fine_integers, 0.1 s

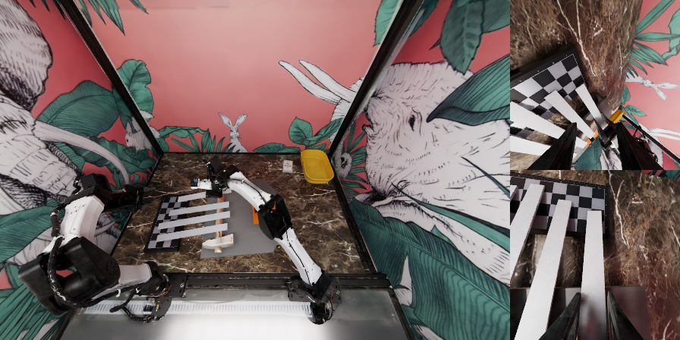R 372 174 97, 2 61 -80, 99 12 12, 30. L 306 394 177, 61 -35 -71, 73 -9 68, 49. Camera -43 -67 796, 64 1 -77, 3 -100 1
37151,17425,9705,-17207,-20181,-7045,2986,30634,39397,17662,18769,14771,3642,4929

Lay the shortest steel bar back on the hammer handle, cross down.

37391,17590,10289,-17120,-20185,-7277,0,30606,39377,17648,18767,14780,3620,5044
